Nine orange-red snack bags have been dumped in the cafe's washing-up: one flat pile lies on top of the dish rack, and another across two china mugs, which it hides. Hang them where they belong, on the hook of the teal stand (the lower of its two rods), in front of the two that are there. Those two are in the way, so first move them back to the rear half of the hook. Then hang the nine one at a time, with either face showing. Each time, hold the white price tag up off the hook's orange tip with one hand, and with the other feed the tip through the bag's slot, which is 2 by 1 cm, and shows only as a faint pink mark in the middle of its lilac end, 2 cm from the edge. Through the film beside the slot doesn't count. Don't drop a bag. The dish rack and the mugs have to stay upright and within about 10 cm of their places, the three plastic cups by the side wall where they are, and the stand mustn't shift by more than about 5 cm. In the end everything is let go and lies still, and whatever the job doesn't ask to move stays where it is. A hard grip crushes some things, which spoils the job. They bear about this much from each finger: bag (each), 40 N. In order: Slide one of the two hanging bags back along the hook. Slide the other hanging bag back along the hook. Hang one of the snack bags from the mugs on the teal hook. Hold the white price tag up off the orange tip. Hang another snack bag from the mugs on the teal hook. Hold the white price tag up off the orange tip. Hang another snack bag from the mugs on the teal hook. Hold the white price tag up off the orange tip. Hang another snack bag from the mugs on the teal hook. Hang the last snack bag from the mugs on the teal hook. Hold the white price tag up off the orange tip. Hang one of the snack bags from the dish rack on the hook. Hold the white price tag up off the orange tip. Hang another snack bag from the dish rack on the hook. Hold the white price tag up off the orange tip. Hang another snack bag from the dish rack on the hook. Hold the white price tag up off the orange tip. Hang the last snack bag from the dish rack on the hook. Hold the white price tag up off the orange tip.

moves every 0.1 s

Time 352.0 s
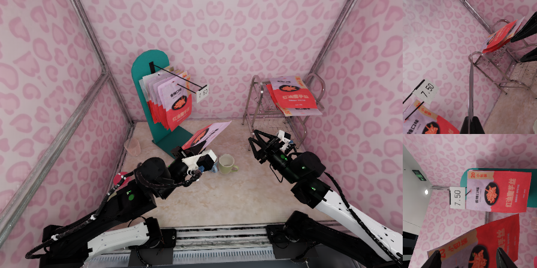C550 R544620350439480577488598516050 L501606330565492576559568457004

R468485526507495508500 L484516516476506482500
R468478525508495509500 L487514514476507481500
R469472524509495510500 L489511512477509480500
R477471514508495510500 L497509507481510484500
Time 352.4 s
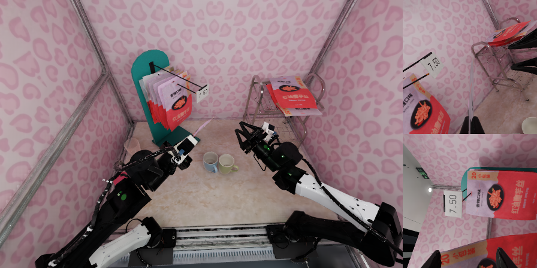C550 R533619361438475574484597520050 L491608338561496579571548448004

R476473515508495509540 L496506506483509484500
R473477518507495508540 L494502506483509482500
R474482519505495507526 L494499506485508483500
R471487521504495506506 L490497508485507482500
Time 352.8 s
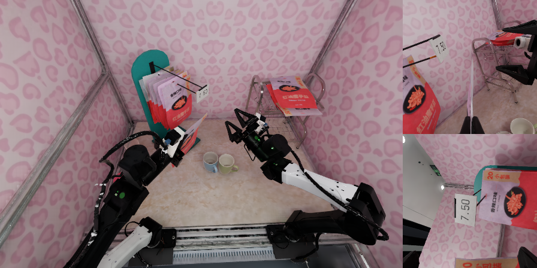C550 R526613368439464571478593528092 L485609342561499579576530442004

R473487519503495506500 L492495507486508482500
R472486519503495505500 L492494508486507482500
R480493511501495504500 L499494503490507486500
R483496509501495503500 L502492501492508487500
